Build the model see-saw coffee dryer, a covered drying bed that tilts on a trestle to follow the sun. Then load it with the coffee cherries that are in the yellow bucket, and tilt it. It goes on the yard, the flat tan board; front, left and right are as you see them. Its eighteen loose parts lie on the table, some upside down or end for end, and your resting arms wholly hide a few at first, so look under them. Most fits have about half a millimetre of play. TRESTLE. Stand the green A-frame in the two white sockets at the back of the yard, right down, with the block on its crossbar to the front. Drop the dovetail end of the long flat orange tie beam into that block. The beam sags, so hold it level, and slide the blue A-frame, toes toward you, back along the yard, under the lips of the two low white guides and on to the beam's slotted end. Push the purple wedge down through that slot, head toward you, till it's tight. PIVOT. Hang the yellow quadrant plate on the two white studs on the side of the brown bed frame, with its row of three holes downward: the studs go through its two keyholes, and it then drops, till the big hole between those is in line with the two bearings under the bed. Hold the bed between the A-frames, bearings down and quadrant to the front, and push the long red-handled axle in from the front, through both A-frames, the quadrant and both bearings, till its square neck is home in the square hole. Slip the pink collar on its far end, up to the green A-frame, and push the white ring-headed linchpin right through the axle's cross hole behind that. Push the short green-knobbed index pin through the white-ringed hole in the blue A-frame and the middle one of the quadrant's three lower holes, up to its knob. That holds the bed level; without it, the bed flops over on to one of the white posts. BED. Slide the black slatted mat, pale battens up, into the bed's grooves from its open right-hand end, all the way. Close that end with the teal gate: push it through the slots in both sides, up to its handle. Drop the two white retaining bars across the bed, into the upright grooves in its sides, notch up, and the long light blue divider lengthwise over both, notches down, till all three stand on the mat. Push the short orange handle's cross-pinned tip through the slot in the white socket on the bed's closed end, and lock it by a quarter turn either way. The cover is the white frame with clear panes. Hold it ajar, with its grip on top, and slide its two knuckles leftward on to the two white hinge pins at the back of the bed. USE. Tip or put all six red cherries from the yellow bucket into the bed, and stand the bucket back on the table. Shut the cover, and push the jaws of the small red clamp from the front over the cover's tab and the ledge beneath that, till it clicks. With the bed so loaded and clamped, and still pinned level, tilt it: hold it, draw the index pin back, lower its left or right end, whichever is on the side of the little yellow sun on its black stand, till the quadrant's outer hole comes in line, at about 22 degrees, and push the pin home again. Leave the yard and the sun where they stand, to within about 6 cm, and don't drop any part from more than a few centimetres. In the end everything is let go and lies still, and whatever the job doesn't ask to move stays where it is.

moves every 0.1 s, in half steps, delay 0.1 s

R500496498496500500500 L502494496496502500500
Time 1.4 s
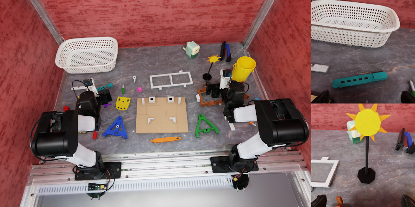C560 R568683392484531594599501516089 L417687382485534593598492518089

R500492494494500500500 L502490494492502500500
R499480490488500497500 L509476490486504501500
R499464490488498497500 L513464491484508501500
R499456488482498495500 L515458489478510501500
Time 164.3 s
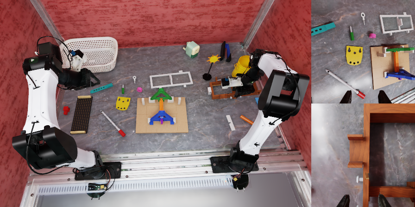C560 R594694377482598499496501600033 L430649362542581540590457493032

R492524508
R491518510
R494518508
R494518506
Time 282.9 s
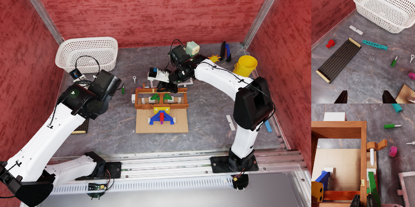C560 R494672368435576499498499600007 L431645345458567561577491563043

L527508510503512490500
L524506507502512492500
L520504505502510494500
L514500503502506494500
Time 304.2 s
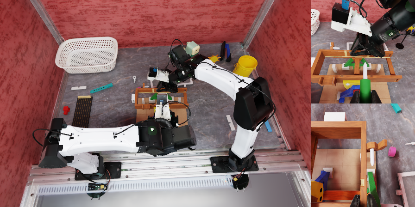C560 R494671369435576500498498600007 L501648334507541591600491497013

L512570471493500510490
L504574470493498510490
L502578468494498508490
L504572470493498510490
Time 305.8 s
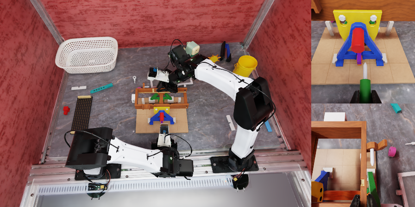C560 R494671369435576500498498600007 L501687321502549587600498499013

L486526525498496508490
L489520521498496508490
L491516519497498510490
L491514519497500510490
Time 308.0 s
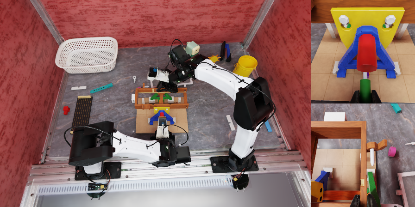C560 R494671369435576500498498600007 L499691330497550587600501503013

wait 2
L500500502
L500500504
L500500508
L502500508
L502500506
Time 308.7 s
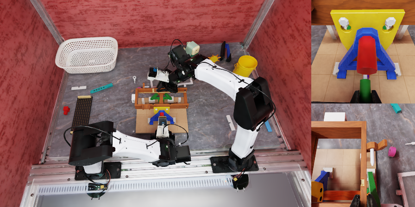C560 R494671369435576500498498600007 L499691331497550587600501503013

hold
hold
hold
hold
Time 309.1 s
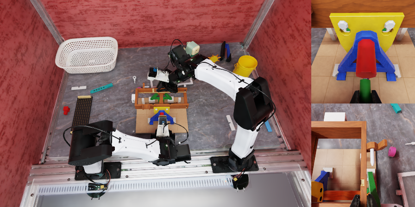C560 R494671369435576500498498600007 L499690331497550587600501503013

hold
L498504500
L496504500
L496504500
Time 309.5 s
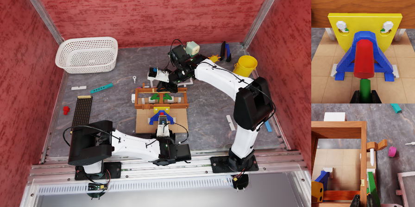C560 R494671369435576500498498600007 L499690331498550587600500503013

L498504500
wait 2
L500500502
L500500504
L500500508
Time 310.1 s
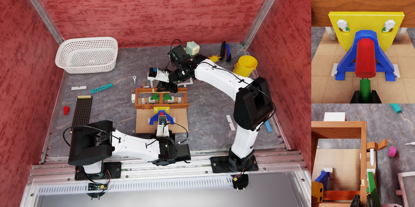C560 R494671369435576500498498600007 L499691331497550587600500503013

L501500510
L501500514
L501500514
L501500516
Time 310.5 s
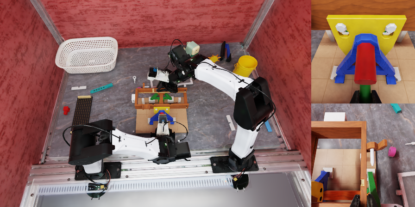C560 R494671369435576500498498600007 L499691333497550587600500503013

L499500518
L499500514
L499500514
L499500514
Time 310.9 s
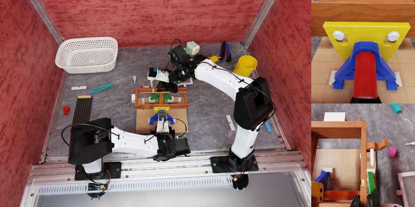C560 R494671369435576500498498600007 L499691336497550587600500503013

L499500514
L499500516
L499500516
L497500512
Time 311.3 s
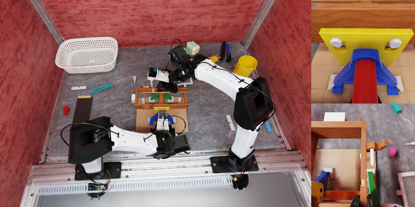C560 R494671369435576500498498600007 L499691338497550587600500503013

L498500506
L498500504
L498500504
L500500504
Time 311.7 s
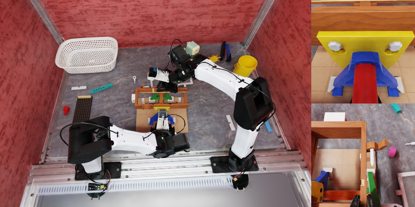C560 R494671369435576500498498600007 L499691338498550587600501502013

L498500504
L500500504
L500500500
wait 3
R502500502500500500524 L500500496500500500525
R502502504500500500524 L500498494500500500525
R502502504500500498519 L500498494500500500521
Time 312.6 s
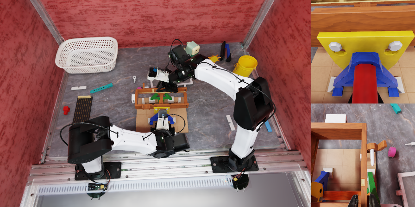C560 R494671369435576500498498600021 L499691338497550586600501502026

R502504502 L500498494
R512496501 L503494488
R522490499 L503490482
R528484498 L504484474
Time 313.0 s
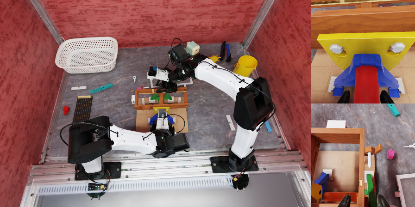C560 R493670369434575500498498600030 L498691338497550586600501503037

R534478498 L508476466
R538478496 L510468461
R540480494 L508464460
R550478495490504497500 L500452472508498498500
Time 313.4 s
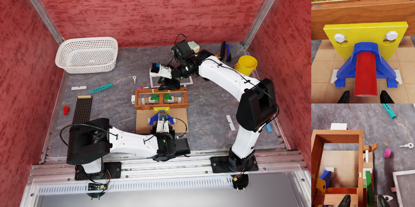C560 R496665369433574501499497600030 L499690334497551586600502502037

R556476497484508501500 L491440483514498499500
R566476500473516508500 L486430501518496501521
R568476502467522514500 L483428511522494501521
R568480500459528518500 L487430517522494501512
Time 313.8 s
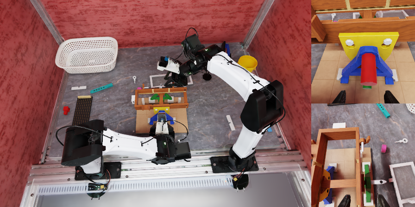C560 R504659371430571502505502600030 L498683331497549587600500504052

R566484498453530521500 L485436519522494503500
R572488494442536525500 L483436523520494503500
R576488495436540530500 L480432527522494503500
R587482493432546534500 L476424531524492503500
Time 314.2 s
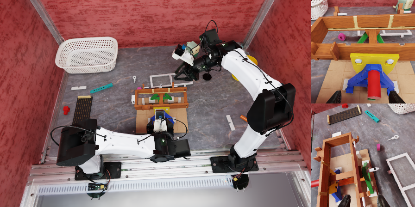C560 R516652375421561503520521596030 L496676334494542590600500507059

R593474493430548538500 L474418535526492506500
R599466492430552540500 L468416536525490510500
R603462492429552542500 L464414538525488512500
R609462486430556540500 L460412540523486513500
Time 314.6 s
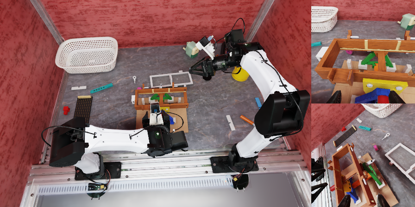C560 R532645377412547512537550578030 L490667340488534593599499513059

R611462483430558538500 L453412541523484513500
R614466473433564522500 L450414539521482515500
R614472467434566506500 L448416537519482517500
R598492462443558477500 L448420535517482519500
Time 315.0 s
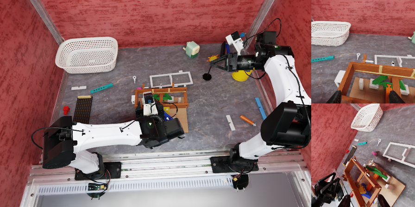C560 R552635377413537531548573548030 L482657347478525594597502522059

R586512463451550451500 L446424533515480519500
R566544464460530432500 L444428533511480519500
R558568465464518424500 L444430531509480519500
R550594473468506428500 L440434529507480520500
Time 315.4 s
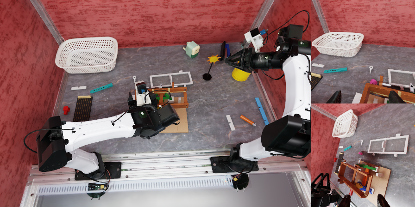C560 R563630373430556543569568525030 L473648353466518592594507534059

R543608481474498434500 L440436527505480520500
R537592488479498453500 L465450518505486514500
R531572492482500467500 L487462509506492508500
R526550494487500479500 L504474500506498504500
